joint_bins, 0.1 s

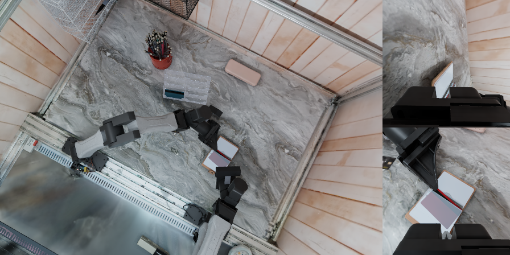R joints -3 50 15 -15 -22 -24, 209 -269 18, 61 34 -71, 49 -87 0, 0. L joints -45 139 93 8 42 -52, 289 -188 25, -7 -88 -46, -21 -44 87, 1. Camera 188 -124 1182, 12 6 -99, 47 -88 0

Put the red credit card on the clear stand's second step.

128 128 128 128 128 128 0 128 128 128 128 128 128 0
